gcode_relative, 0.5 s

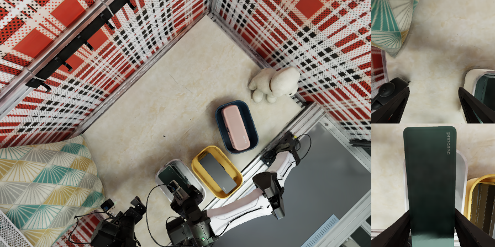R 211 159 123, 33 6 -94, -5 -100 -8, 68. L 329 359 140, 32 0 -95, -1 -100 -1, 87. Camera 400 -42 882, 2 -2 -100, -69 -72 0

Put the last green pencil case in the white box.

T1 G91 G1 X-6.8 Y7.3 Z-14.3 A-0.1 B0.0 C0.4 S52.4
T2 G91 G1 X-0.4 Y-0.7 Z-0.2 A0.0 B-0.1 C-0.1 S87.4
